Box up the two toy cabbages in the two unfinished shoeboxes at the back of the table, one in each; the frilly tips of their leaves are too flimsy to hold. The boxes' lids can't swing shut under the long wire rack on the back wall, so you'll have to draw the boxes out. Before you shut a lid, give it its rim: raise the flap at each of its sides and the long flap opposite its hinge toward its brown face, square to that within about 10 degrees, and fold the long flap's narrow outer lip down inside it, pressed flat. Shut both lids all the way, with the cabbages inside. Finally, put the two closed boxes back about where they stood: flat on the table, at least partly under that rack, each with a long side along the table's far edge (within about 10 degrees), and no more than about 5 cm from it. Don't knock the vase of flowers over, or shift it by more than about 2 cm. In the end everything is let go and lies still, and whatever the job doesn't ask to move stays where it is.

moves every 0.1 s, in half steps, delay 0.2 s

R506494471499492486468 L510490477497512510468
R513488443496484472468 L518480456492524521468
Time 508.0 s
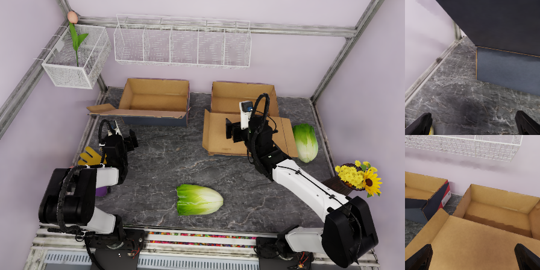C556 R532664384480532593597497522092 L411699390473534590596503527092

R513486445496486474483 L519480458494522519484
R515480437497480470500 L522468456492528523500
R512492431495476462500 L524474450486532529500
R513502421490472455500 L529468435481538534500
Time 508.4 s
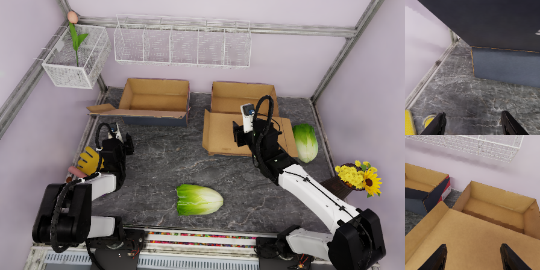C556 R535661378479534591595488527060 L414694385480533592598510518061

R515504416490470451500 L532460431479540538500
R514510423490470449500 L534466433475542538500
R512516427489470447500 L535466437471542539500
R506512449491476461500 L525478458476532528500
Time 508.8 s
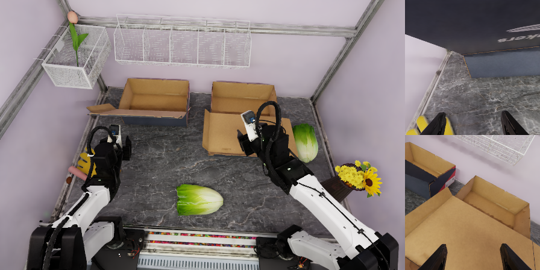C556 R538660366475542587587470539060 L419685375491533594596526500061

R506506453493476462500 L525472458476532528500
R508498453495476462500 L526468456476534530500
R505488461499478470500 L523466462482528526500
R507486459499476468500 L525448462488530527500
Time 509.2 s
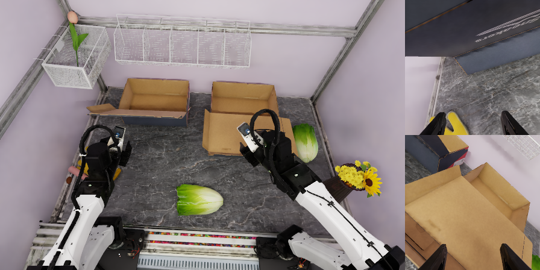C556 R539665358475553581574456551060 L423679368500542591590539482061

R509490459499476464500 L529448459484534529500
R505492467500480472500 L523460466486528523500
R507496465499478468500 L525446466488532525500
R509500465499476464500 L529446463484536527500
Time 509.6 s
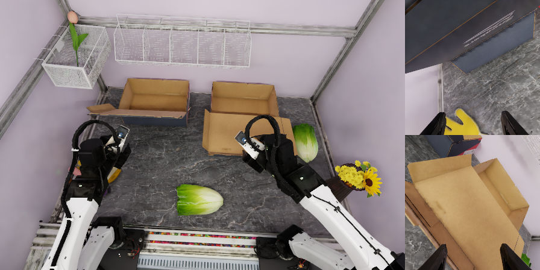C556 R540666352475559577558446561060 L426669363507547588580550467061

R509506463498472458500 L535430465485540533500
R511508465498470456500 L539424467485544533500
R515514469498472454500 L540440471481546536500
R516518471498472452500 L536450471479546536500
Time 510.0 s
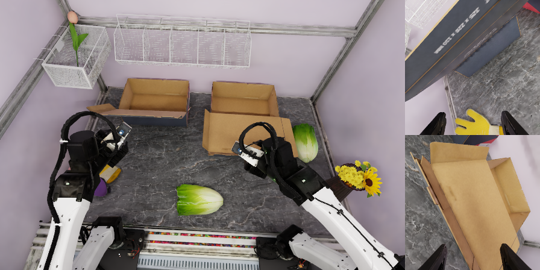C556 R541669348477566572541440568060 L429657360513551585567558454061

R515528483498472454500 L534454477479546538500
R515540493498472454500 L535454481481546538500
R516554519499480466500 L533460489481546538500
R513570537498488476500 L530464495481546536500
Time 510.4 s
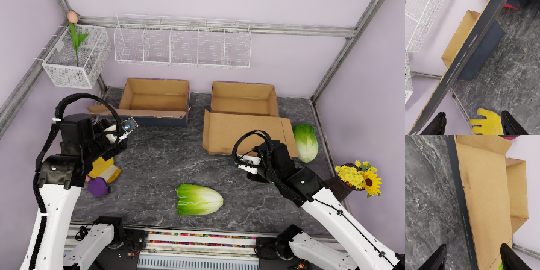C556 R542673345481571568517434573060 L434647359519561577545564437061

R509570555501494488500 L528474504481544536500
R500560566504494496500 L527480510481546536500
R492528551508494501500 L526496520483544534500
R489504531508494505500 L521512534485542533500
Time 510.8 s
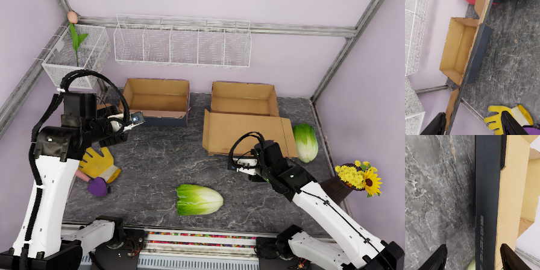C556 R546687350488576564507437577060 L439642364522572566519563425061

R489486515510494505500 L517538535488532523500
R493488509506496503500 L512544529493522515500
R496494504 L508540521499514506500
R498496502 L507522517502508502500
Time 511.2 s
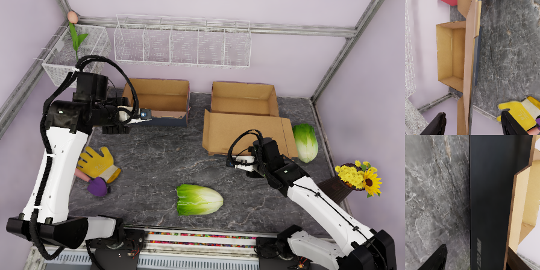C556 R545688354486574566506435575060 L441646370522580556499558418061

L508516521504506500500
L508514521504506498500
L508520521
L508520519
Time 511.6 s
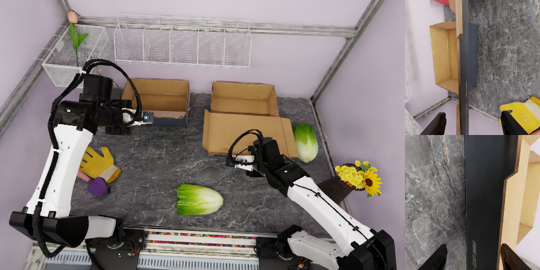C556 R544688354485574566506434575060 L441651373522580556495558419061

L507516517
L507514515
L505514516
L505514516
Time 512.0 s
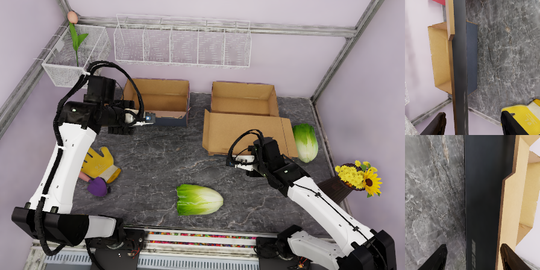C556 R544687354485573566506434575060 L442653374522580556495558419061

L505510512
L503506508
L502502506
L502502504
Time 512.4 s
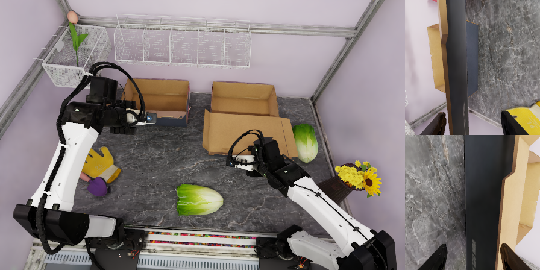C556 R544688354485573566506434575060 L442655376522580556494558419061

L502502502
L502504502
L502504502
L502504502
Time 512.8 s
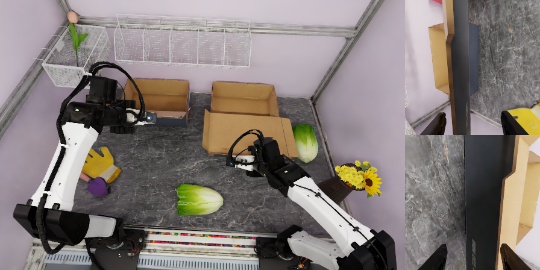C556 R544688354485573566506434575060 L442655376523580556495559419061

hold
hold
hold
hold
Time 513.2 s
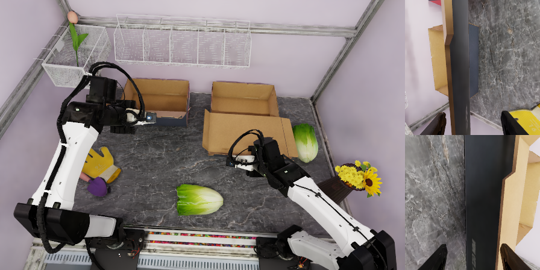C556 R544688354485573566506434575060 L442655376524580556494558419061

R500500498502500502495 L502496502504500502495
R498500498502498502495 L504494504510500499495
R498498498502498502490 L502494502510500499490
R496496502502498502490 L502488500508500499490
R496496502502498500490 L502478498510500501490
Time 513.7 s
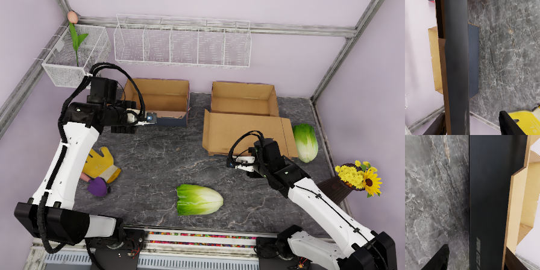C556 R545688354485573566506434575052 L442657377524579556494558419053

R498496502502498500490 L502478498508500501490
R498496502502500500490 L502478496508500501490
R498496502502500500490 L500484496506498501490
R498524502496500500490 L498512480502498502490
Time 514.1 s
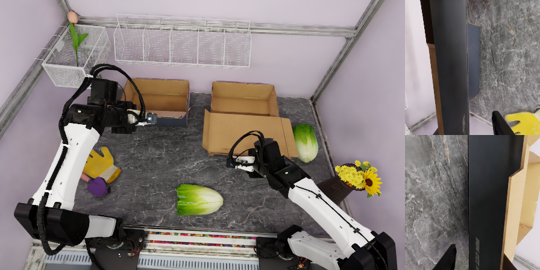C556 R544688354485573566506434574036 L443656377524578557495560420038

R498554504490500501490 L497542464498498500490
R498566504488500501490 L498556458494498501490
R499580510484500501490 L499566460494498501490
R497578516484500503490 L501568468496498500490
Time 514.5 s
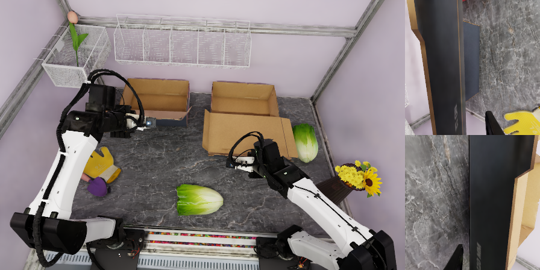C556 R545693354485575564506436576021 L442660372524578558494560421023

R496566518488500503491 L502566472496498500491
R496568522488498503493 L502568476496498498493
R494568529488498503495 L502572482496498498494
R496564528488498505495 L501570484496498498495
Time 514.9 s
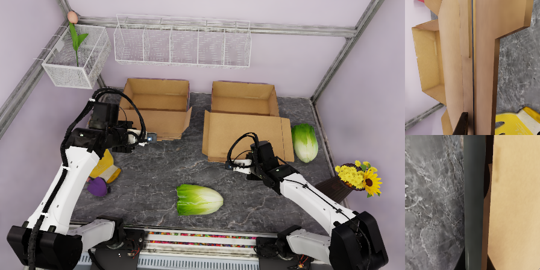C556 R545705357485580558507442581005 L441672366523579556494559419007

R494562527488498503500 L503576488494498499495
R494554525488498505500 L503578492
R494544523490498505500 L503570494496498498500
R493526517494498504500 L502574500
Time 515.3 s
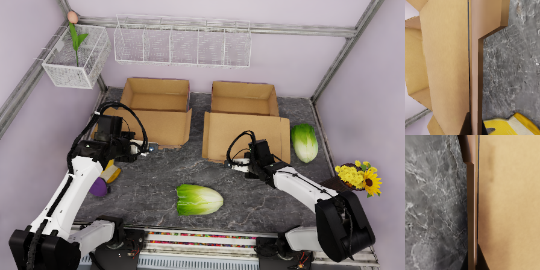C556 R546715360485584553507448585002 L441684362523581554494556417002

R493506513498498504505 L503576508496498500505
R493496511 L503574508
R493498509 L503578514494500499500
R493498509 L504582520
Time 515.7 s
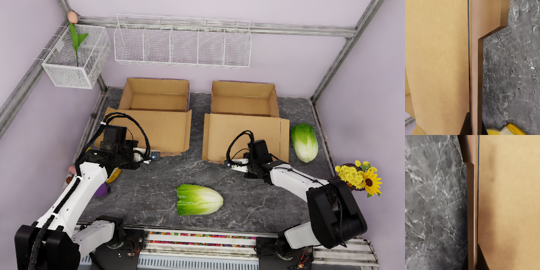C556 R546718361485584551507449586002 L441695362523582552494555416002

R491498509 L502576520496500500500
R491498507 L504570522496500498500
R492498505 L504556524
R492498501 L504550524498502498500
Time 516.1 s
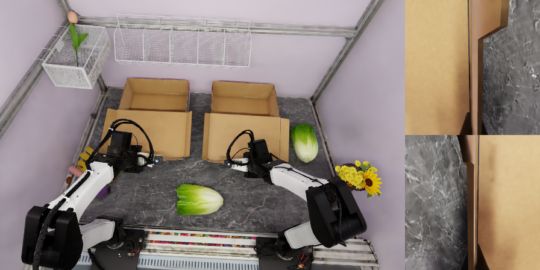C556 R546718362485584551507449586002 L442706364523584550494552415002

R494500499 L501542516
R496500498 L501536514
L501530512
L501530510
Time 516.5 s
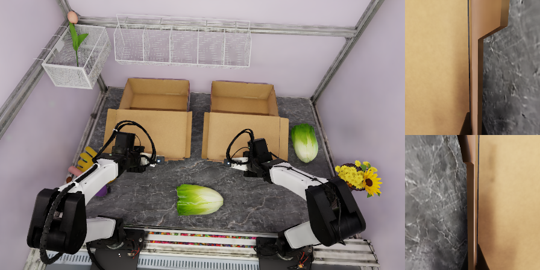C556 R545717362484584551507449586002 L442712367523584549494552415002

L501528508
L501528506496500498500
L501530506
L500530504
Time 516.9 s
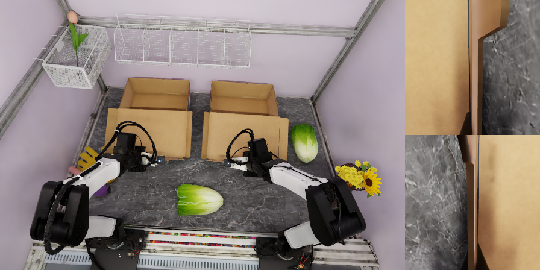C556 R545717362483584551507449586002 L442715369523584550494552415002

L500524502
L500518498
L500514496
L500514496
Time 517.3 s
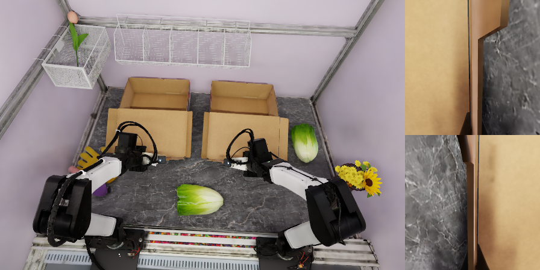C556 R545717362483584551507449586002 L442717370523584550494552415002

L499514494
L499514494
L499514494
L499512494
L499510494
L499506494
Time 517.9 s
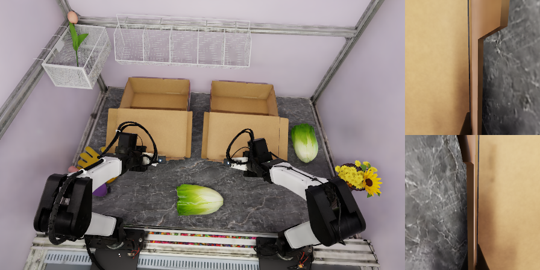C556 R545717362483584551507449586002 L442718371523584550494552415002

L501504494
L501504494
L501504494
L501504494
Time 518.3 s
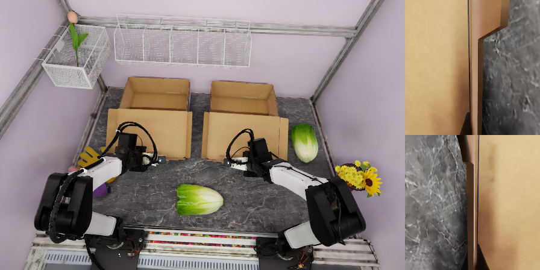C556 R545717362483584551507449586002 L442718370523584549494552415002

L501502494
L500502496
L500502496
L500502496
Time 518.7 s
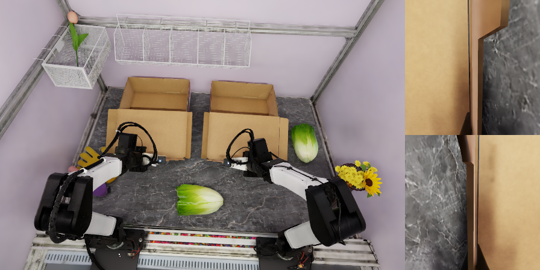C556 R545717362483584551507449586002 L442718370523584549494551414002

hold
hold
hold
hold
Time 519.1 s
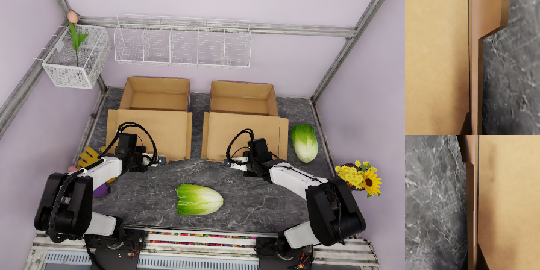C556 R545717362483584551507449586002 L442719370523584548494551414002

hold
hold
hold
hold
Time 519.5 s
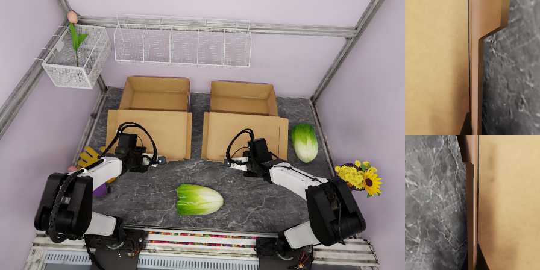C556 R545717362483584551507449586002 L442719370524585548495550414002

R500500500500500500540 L500498502500500502540
R500500500500500500540 L500498502500500502540
R502500502500500498540 L500496504502502502540
R504500504502502496540 L501496506502502502540
R505458486502502496540 L499454490504502502540
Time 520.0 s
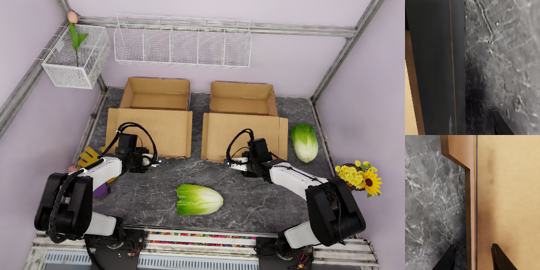C556 R544718362482585550507450587059 L442719369524585547495549413059

R503416470504502498523 L498412472504502502523
R487396463504512504508 L502382472504492498508
R471398464505520510500 L506376479501482492500
R459444469497532514500 L507412489493468487500
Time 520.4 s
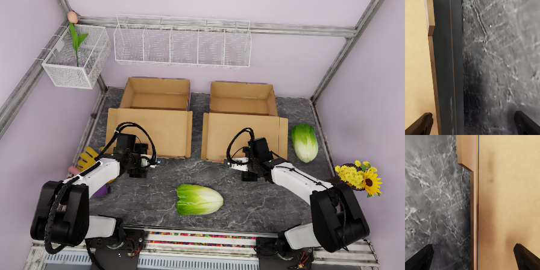C556 R542706359480583553509448585091 L442707366524583550498552415091

R460484473491542517500 L507446491487460485500
R460496481494550519500 L506460505487454483500
R455492492498554522500 L506456520491450483500
R452486502502556524500 L507452538495448482500
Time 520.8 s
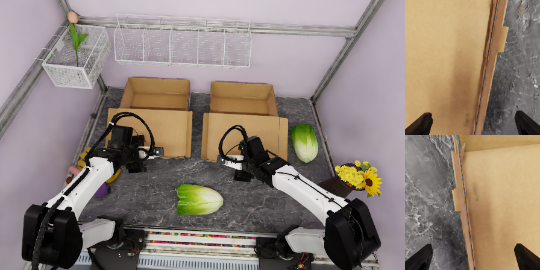C556 R533702354480583552523452585091 L444698365524584549514547413091

R450482506504558526500 L508456547495446482500
R451482508504558526500 L509462555496446480500
R450480506506558528500 L509464561496446480500
R452480506506558528500 L510466569498446480500
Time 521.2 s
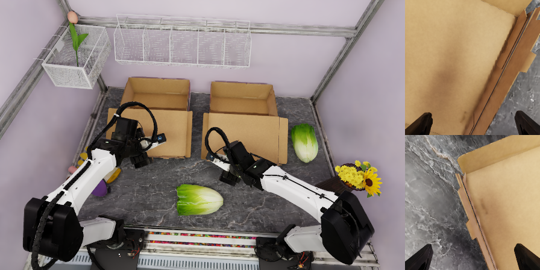C556 R522701352483582554546458578091 L446693371521584550539540417091

R452480506506558528500 L512464575498446480500
R453480508506558528500 L515468581500446482500
R450482506506558526500 L515472585500446482500
R452482506506558526500 L516476589500448482500
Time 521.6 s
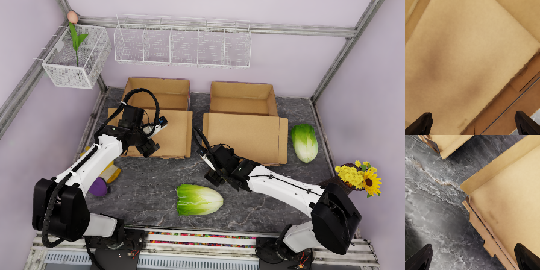C556 R510699352486580558570467563091 L449690382516585551565530430091

R452482504506558526500 L514478593500448482500
R458482504506556526500 L516482595500448482500
R460484503506554524500 L518484595500450482500
R478486506507544517500 L514488569501462488500
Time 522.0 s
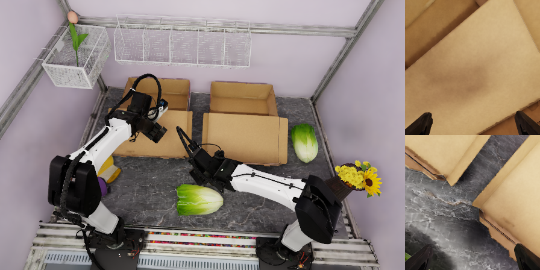C556 R500698351489579560585476547091 L452689395513585551581521445091

R478488506507542515500 L512490569501462488500
R476488504507542515500 L512492573501462488500
R476488504507536511500 L512492571501466490500
R474488502507538513500 L514498573501466492500
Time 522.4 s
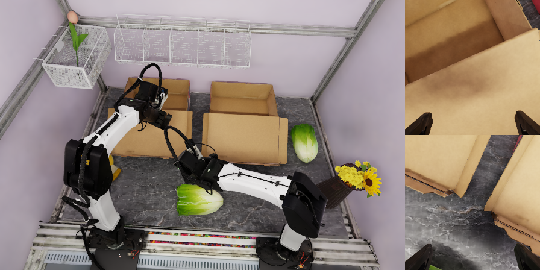C556 R493697351492578562594486530091 L454689406511585551591512461091

R480488502507538511500 L512502569499466492500
R478488504507536511500 L514500573501468492500
R492490505508526505500 L508500547502476496500
R498492504508524503500 L505500536500480498500
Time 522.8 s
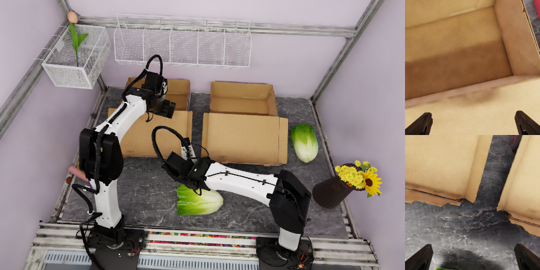C556 R486696351495578562599495515091 L457690418509585552597504476091

R502492506508522501500 L505498534500482500500
R497490506508520501500 L508496542502482500500
R497492506508518499500 L505502536502484502500
R501494506508514499500 L504504526500486502500
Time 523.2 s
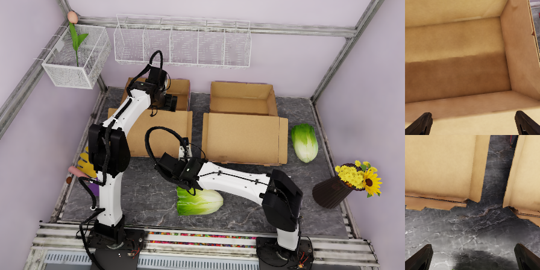C556 R483695350497578562600499506091 L458691424508585551599500484091

R502494506510514497500 L504502522502488504500
R502494506510512497500 L504498524502490504500
R501492506510512497500 L504498524502490504500
R501492506510510497500 L504500526502490504500
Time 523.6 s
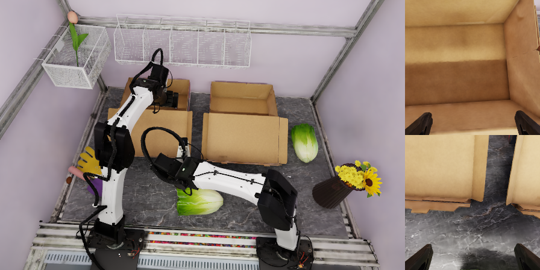C556 R482695350499578562600502500091 L459692427507586550599498490091

R505492508510508495500 L502502518502492506500
R507492507509506493500 L501502512502494506500
R509494509509506493500 L499500508503496508500
R509494509509504493500 L501496510505498508500
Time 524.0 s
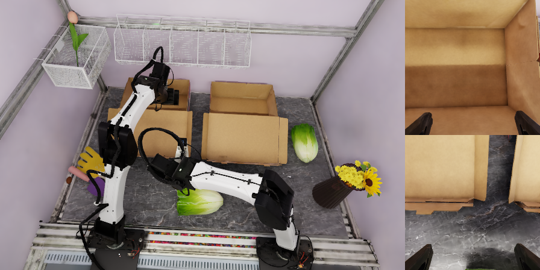C556 R480695350499578562600503497091 L459693429507587550600496494091

R509494507509504493500 L501496510507498507500
R509494507509502493500 L501496510507500507500
R509494507507502493500 L501498510504500506500
R506496505506502496500 L501498510504500504500
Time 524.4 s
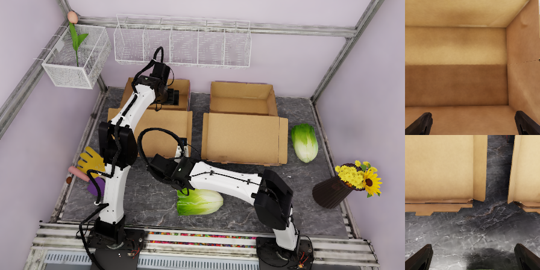C556 R481695350501577564600502496091 L459692429505586550600498494091

R504498504 L499498508
L498496504
L500496504
hold
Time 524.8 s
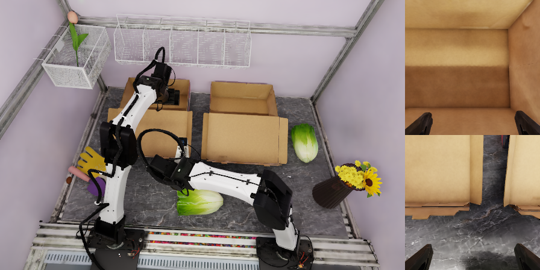C556 R482694351503576565600500495091 L459692430503586551600499495091

hold
hold
R499518508 L505524510
R500538518 L510548519500504500500
R498550528 L509564517
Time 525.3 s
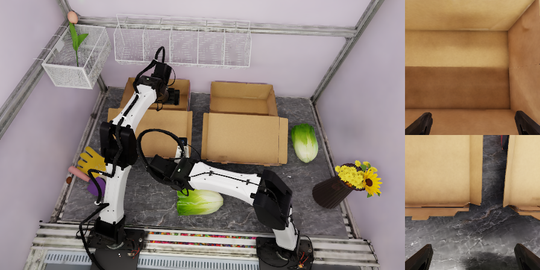C556 R482694351503576565600500495091 L459692431503585552600499495091

R503560532500500500500 L509576509
R506550546 L505558492
R507534554 L505530486
R503520558 L504508478
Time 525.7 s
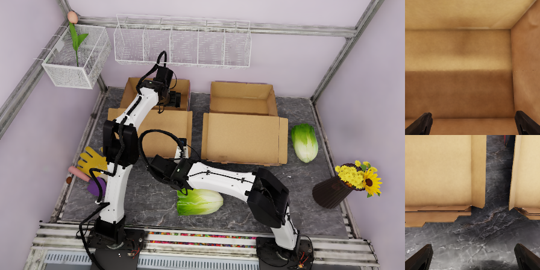C556 R481701355504575566600500494091 L460701432503586551600500494091

R499512556 L504486476
R492514547498494502500 L502474480
R489516541498494504500 L503468486506500498500
R491526531498494504500 L501468492
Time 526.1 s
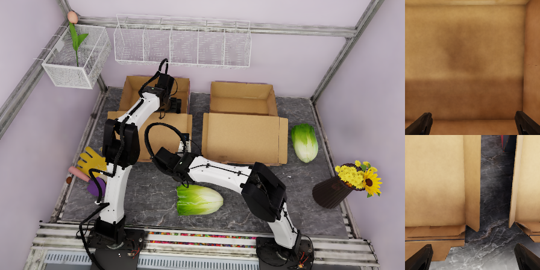C556 R483703364506575566600499493091 L460707430503587550600500493091

R490534527498494504500 L499470492
R490536527498496504500 L499470492
R492540529496496504500 L499470492
R497540530496496504500 L499472492
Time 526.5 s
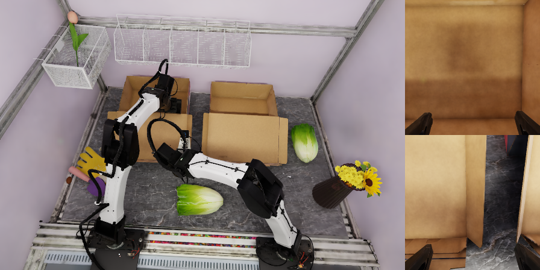C556 R482707368505574567600499494091 L460706429504586551600500493091

R497536532496496504500 L500480496
R496534528498496504500 L500492496
R494534525498496504500 L500504498
R493526517498494504500 L500508498
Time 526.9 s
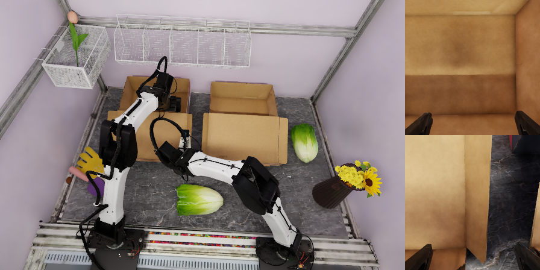C556 R483712372506575566600499493091 L460702429504585553600499493091

R493518511498496504500 L500508498
R496498500496496504500 L498476498
R497484492496496502500 L498448496
R497480490 L498436498
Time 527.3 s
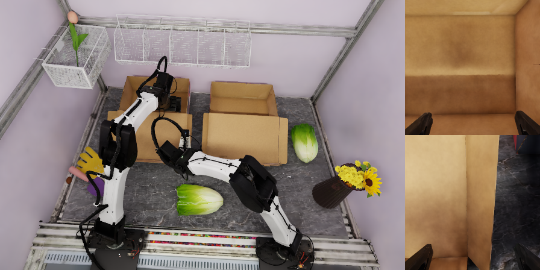C556 R483714374505574567600499494091 L460701428504585552600500493091

R497466488 L475442486
R497452486498498504500 L449466464
R495444482499498506500 L436478451496502498500
R494432478501498508500 L424480454
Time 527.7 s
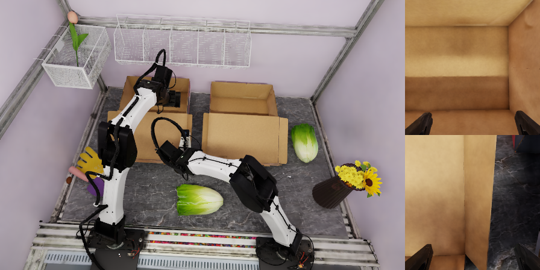C556 R483713373507575565600497494091 L459693427504585553600499493091

R496422478501498510500 L421482463506502496500
R496416480501498510500 L423488466507504493500
R499428488503500510500 L450490482507506493500
R498440504499498510500 L455490486509508493500
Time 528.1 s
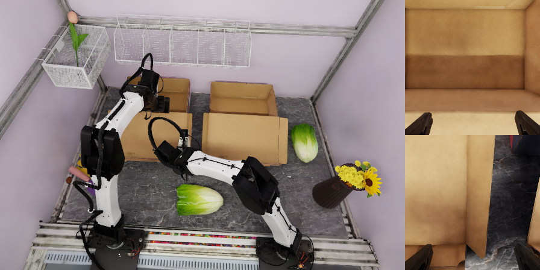C556 R483708370506576565600496495091 L446692416503586550600499495091

R502448518497496512500 L450494482509508493500
R498448528495494512500 L437500465507508493500
R500458524495494512500 L448492480507506493500
R499462534493492513500 L450490482509508493500
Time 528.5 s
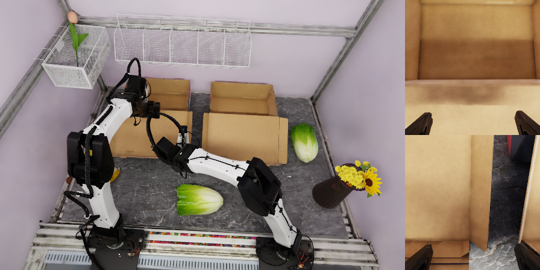C556 R481702371503576565600499496091 L437694410505586550600497494091

R497472540491488513500 L452496480511510493500
R494472551489486515500 L439506465509510493500
R495484539491488511500 L452500478507508493500
R493498537489488509500 L452498482509508493500
